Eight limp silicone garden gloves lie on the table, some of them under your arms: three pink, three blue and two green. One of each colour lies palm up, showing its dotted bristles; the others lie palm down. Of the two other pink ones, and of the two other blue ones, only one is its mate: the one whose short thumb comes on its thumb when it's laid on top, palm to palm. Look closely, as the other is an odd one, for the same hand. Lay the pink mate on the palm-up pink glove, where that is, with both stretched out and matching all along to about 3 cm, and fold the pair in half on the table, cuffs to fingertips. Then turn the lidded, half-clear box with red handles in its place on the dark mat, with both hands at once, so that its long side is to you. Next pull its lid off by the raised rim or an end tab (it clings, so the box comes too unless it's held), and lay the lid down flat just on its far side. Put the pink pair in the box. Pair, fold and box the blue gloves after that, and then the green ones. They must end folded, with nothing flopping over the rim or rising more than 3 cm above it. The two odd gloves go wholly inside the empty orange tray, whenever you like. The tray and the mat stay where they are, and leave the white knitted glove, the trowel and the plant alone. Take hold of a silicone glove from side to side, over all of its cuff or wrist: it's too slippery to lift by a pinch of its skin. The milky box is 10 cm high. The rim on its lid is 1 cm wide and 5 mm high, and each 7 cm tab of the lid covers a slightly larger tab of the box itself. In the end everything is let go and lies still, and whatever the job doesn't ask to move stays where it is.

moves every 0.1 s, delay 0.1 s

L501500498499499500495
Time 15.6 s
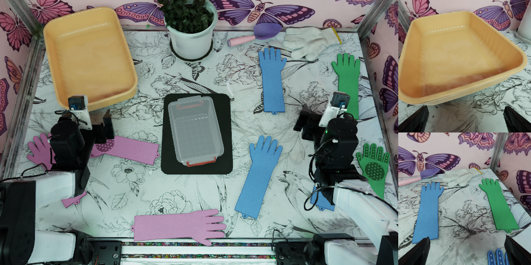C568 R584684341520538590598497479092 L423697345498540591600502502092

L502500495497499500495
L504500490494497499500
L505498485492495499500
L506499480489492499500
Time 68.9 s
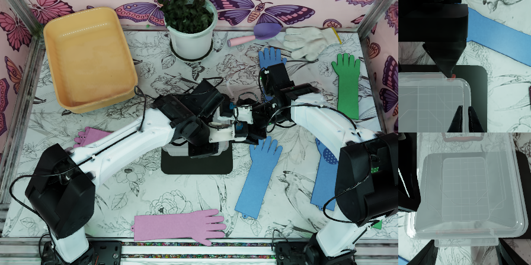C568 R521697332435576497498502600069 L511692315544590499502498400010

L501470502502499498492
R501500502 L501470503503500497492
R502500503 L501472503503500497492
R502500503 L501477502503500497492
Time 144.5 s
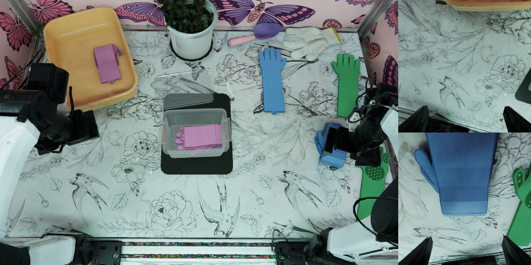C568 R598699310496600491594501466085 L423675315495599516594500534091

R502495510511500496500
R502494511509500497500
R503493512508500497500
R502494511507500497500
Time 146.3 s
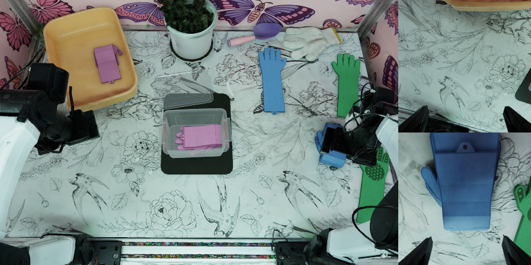C568 R598704313499600501594501467085 L423675315495599516594500534091

R501525503
R501522502
R500521500
R500518499
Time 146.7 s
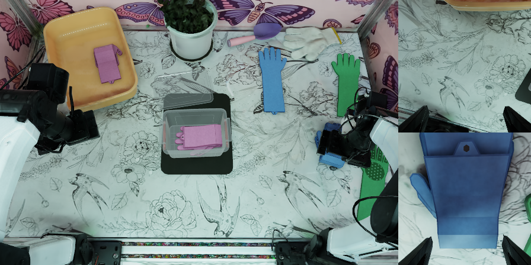C568 R598710314499600502594501467085 L423675315495599516594500534091

R500518498
R500517498
R499518497
R499517497
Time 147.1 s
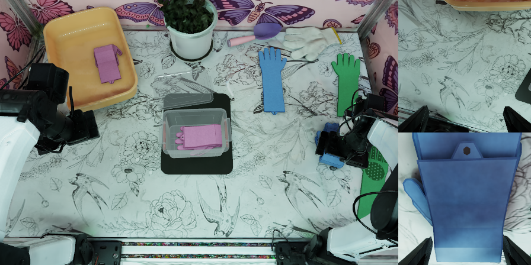C568 R598713315499600502594502467085 L423675315495599516594500534091

R499514496
R499511496
R499510496
R499509495
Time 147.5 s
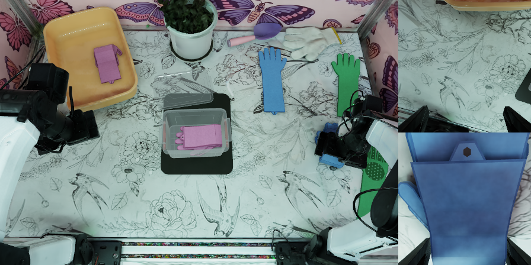C568 R598714315499600503594502467085 L423675315495599516594500534091

R499509495497501501500
R499508495
R499505496
R499505496
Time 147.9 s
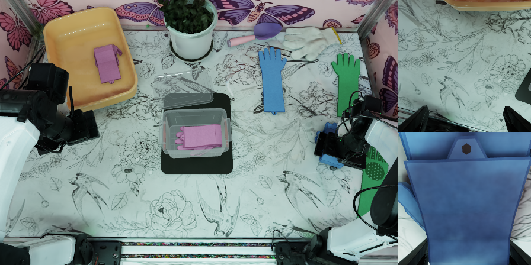C568 R598715315499600502594501466085 L423675315495599516594500534092

R499505496
R499505496
R499505496
R499505496
R499505496
R499505496
R499505496
R499505496
R499503496
R499502496
R499502496498500500465
R499502496498500500465
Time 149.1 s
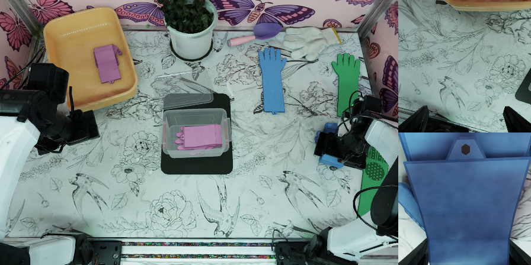C568 R598715315499600502594501466070 L423675315495599516594500534092

R499502496499500501481
R499502496499500501482
R499502497499500501482
R499502497499500501482
R499496497
R499491498
R500475500
R501460503
R501441508501499500490
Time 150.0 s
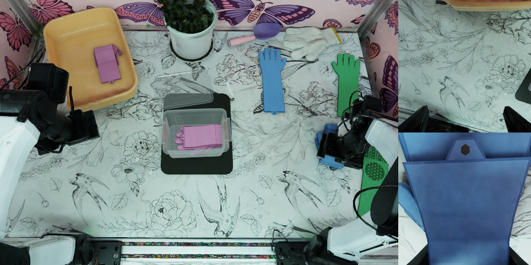C568 R598713313498600498594501466069 L423675315495599516594500534092

R501428513503498499490
R492427512505494499490
R483433506505489499490
R472446501505483499490
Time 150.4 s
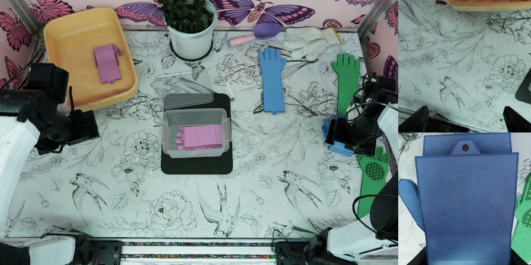C568 R598698319499600501595501468069 L423675315495599516594500534092

R466454499505479499490
R463458502507476499490
R462459506510475499490
R463459508511474500490
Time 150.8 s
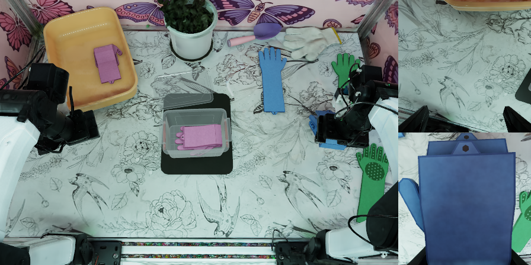C568 R587689319499600501599501488069 L423675315495599516594500534092

R463458509512474501490
R462458509513474502490
R461458509513474502490
R460458508513473503490
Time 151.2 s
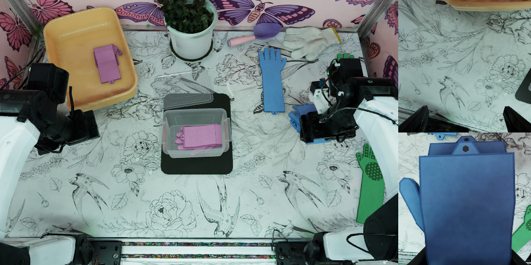C568 R573682321497600506598502518069 L423675315495599516594500534092

R460457509513473503490
R460457508513473504490
R460458507512473505490
R459460507511473506490
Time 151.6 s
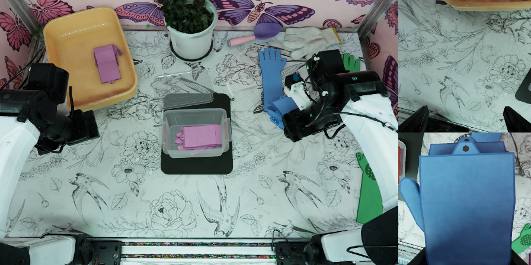C568 R562676323493599511592502540069 L423675315495599516594500534092

R458463507511473506490
R456470507509473506490
R455476507508472506490
R454481507508472507490
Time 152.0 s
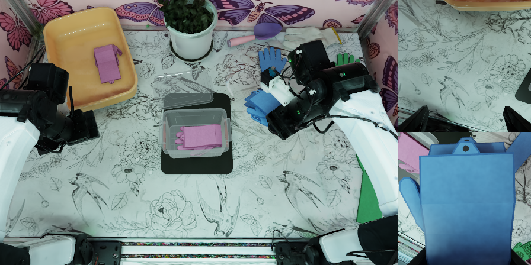C568 R549669325486598515578502563069 L423675315495599516594500534092

R453482507509473508490
R451482508509472509490
R449480511510472511490
R448480513510472512490
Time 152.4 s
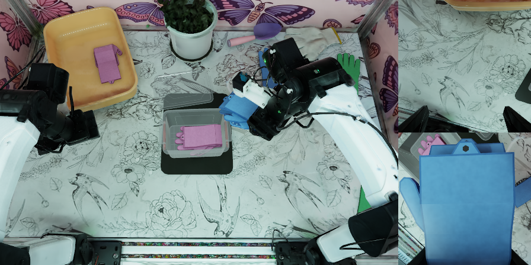C568 R536669326479597511559504581069 L423675315495599516594500534092

R448480512510472512490
R447480511509472512490
R446479510509471513490
R461479508508479511490
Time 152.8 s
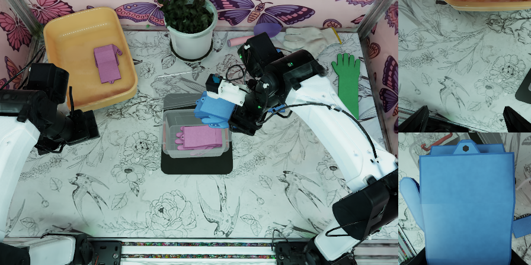C568 R521670329470595507536505593069 L423675315495599516594500534092

R465479505507480511490
R468479504506482510490
R466478504505481510490
R474481501504485509490
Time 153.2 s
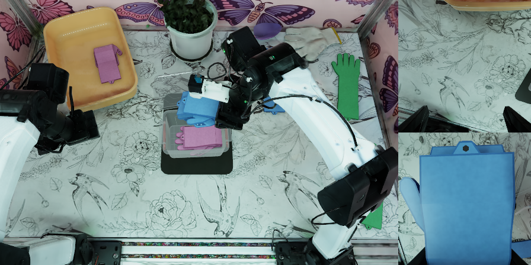C568 R511669332464593503519504598068 L423675315495599516594500534092

R478482498503487508490
R482481497503489508490
R480479499504489508490
R481480499503489508490
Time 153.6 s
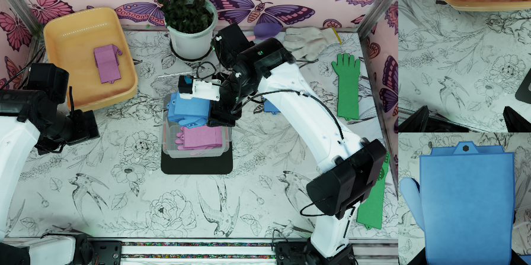C568 R506669332461592499509504600068 L423675315495599516594500534092

R483481499503490507490
R486482498503492507490
R487482497503492507490
R486481497503492507490
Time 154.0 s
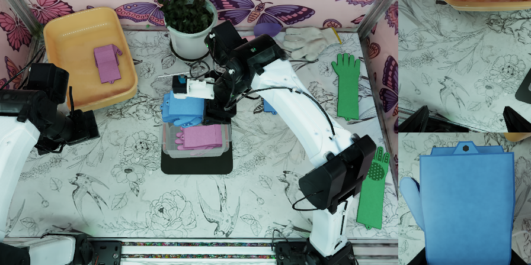C568 R502669333460591497502504600068 L423675315495599516594500534092

R485481498503492507490
R487482498502494507490
R491483496502495506490
R493482497502496506490
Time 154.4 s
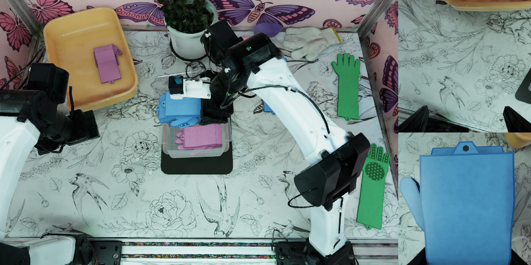C568 R500669333459591495498504600068 L423675315495599516594500534092

R493481497503496506490
R493481498503496506490
R493481498503497506490
R494484498502497506490
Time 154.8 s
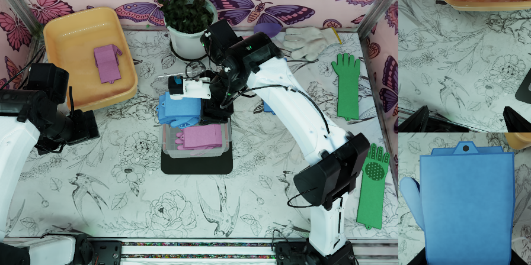C568 R499667333457590496496503600068 L423675315495599516594500534092

R496489497501498504490
R498493498
R500493499
R500495500
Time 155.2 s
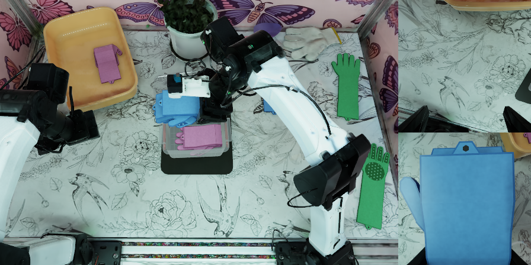C568 R498666333455589495494503600068 L423675315495599516594500534092

R501495500
R501496500
R501496500
R501496500
R501497500
R501497500
R501497500
hold
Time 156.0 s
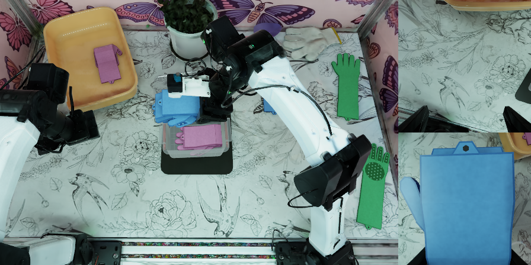C568 R498665332454589495494503600068 L423675315495599516594500534092

hold
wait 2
R503506500500501496490
R506511500500502492490
R512520500501503485490
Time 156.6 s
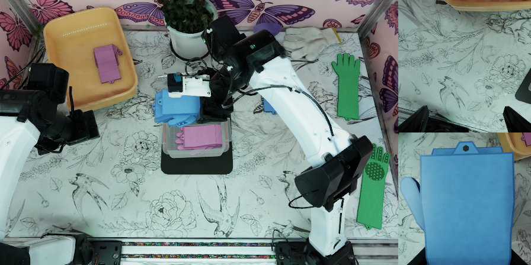C568 R498665332454589496494502600068 L423675315495599516594500534092

R518529501501504479490
R522536502500505475490
R525542503499506473490
R523549503498506476490
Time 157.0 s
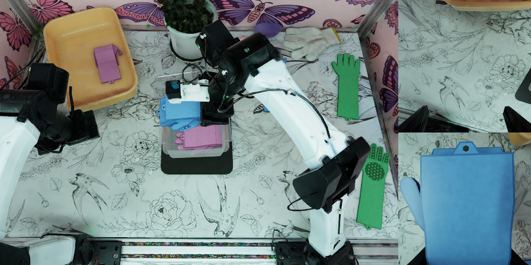C568 R502668332469595500496499600068 L423675315495599516594500534092

R520554503497505480490
R515556503497504485490
R510551506499503490490
R505547508500502494490
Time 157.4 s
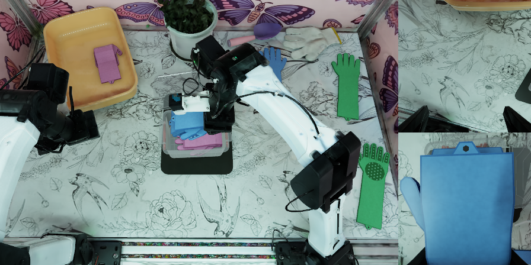C568 R507679330482598497498503600068 L423675315495599516594500534092

R504543508501502496490
R504540507502502497490
R505538506502502497490
R505527506502502498490
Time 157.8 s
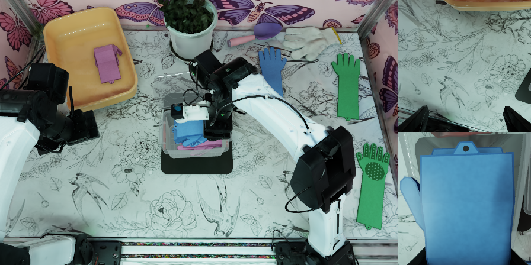C568 R507693330485599495499505600068 L423675315495599516594500534092

R504522507503502498490
R505520506503502498490
R506521503502502498490
R507519502501502497490
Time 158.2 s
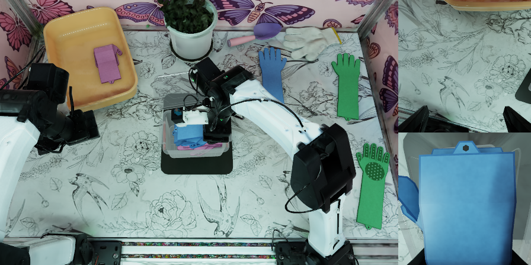C568 R507698331484599497499503600068 L423675315495599516594500534092

R507516502501502497490
R507514502500502497490
R508515501500502497490
R508516500500502497490
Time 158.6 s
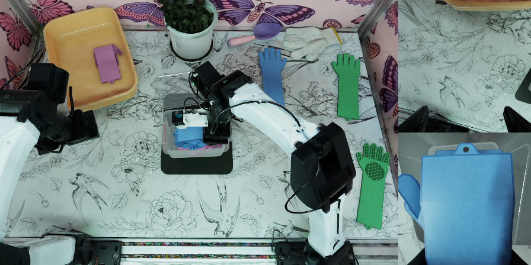C568 R507701331484599498499502600068 L423675315495599516594500534092

R508518499500502496490
R508515499500502496490
R508511500499502496490
R509509500499502496490
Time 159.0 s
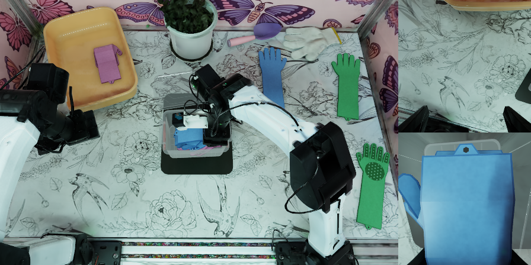C568 R507703331483599498499501600068 L423675315495599516594500534092

R509509500499502496514
R508509500499502496506
R508509499499502496500
R508509499499501496500
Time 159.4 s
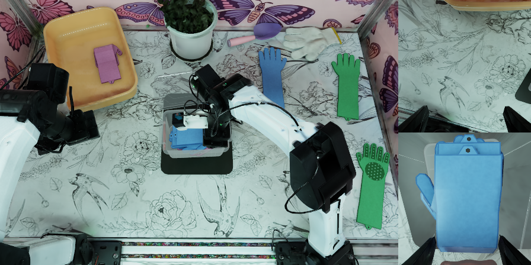C568 R507703331484599499499501600074 L423675315495599516594500534092

R506508498499501497500
R504506499
R503505499
R501504500
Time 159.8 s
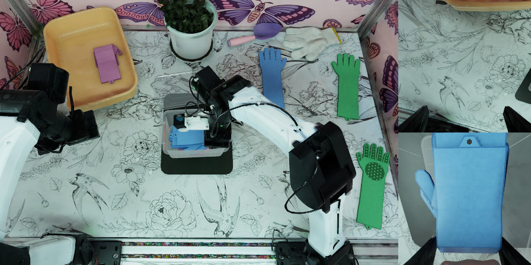C568 R508704331486599499500501600074 L423675315495599516594500534092

R501503500
R501502500
R501502500
R501502500
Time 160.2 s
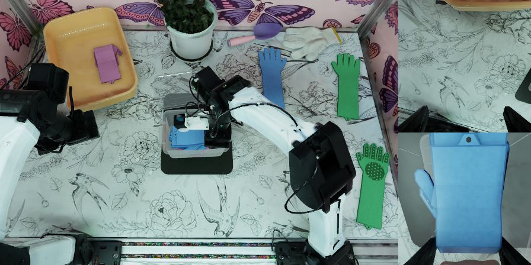C568 R508704331486599499500501600074 L423675315495599516594500534092

R501502500
R500502499
R500502499
R500502499
R500502499
R500502499
R500502499
hold
R500497499
R500493499
R499481500
R499470500
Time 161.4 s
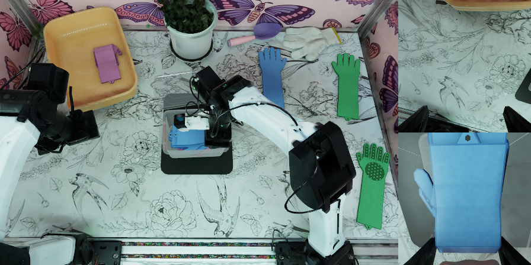C568 R509704331487599498500502600074 L423675315495599516594500534092

R501458500500501501500
R504453499500502501500
R516455495500507502500
R526457493500512503500
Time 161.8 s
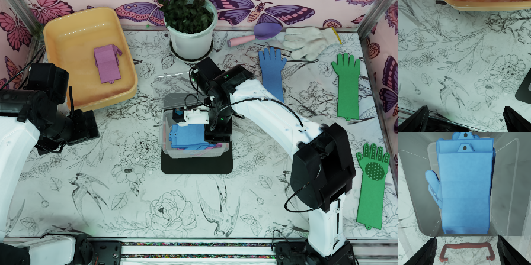C568 R509695332487599498502503600074 L423675315495599516594500534092

R536462491501517505500
R541466491503519506500
R532474492503516506500
R530478495504517507500
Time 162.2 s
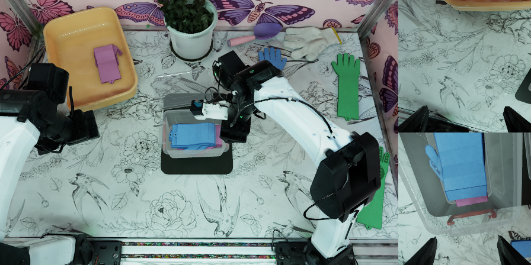C568 R522689329487599498517504598074 L423675315495599516594500534092

R530480498505518507500
R526482498505516507500
R529481503507518507512
R530483506508519508512
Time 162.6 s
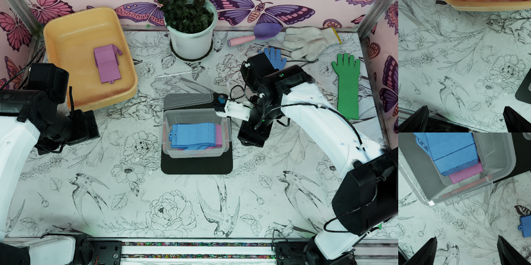C568 R534687327484599500535505594076 L423675315495599516594500534092

R526485505507516507507
R528487510507517507500
R529489514508517507500
R525491513508515506500
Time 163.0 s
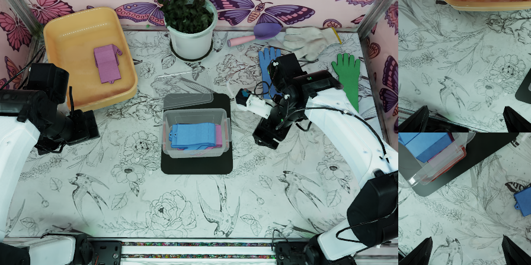C568 R545687328482598506552505585085 L423675315495599516594500534092

R528492515509516506500
R529492518510517506500
R525491517509515505500
R529491519510517505500
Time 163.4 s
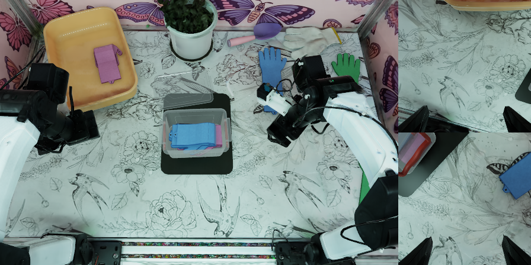C568 R558690331481598511569505572085 L423675315495599516594500534092

R530492520510517505500
R526492517510515504500
R529491519510516504500
R530492520511517503500
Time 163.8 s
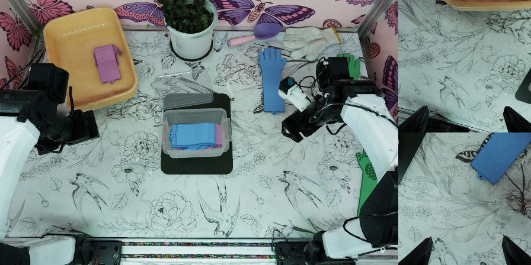C568 R569692334482597518581504559085 L423675315495599516594500534092

R527492519510515503500
R531494520510517503500
R533494521510518502500
R529496520509516502500
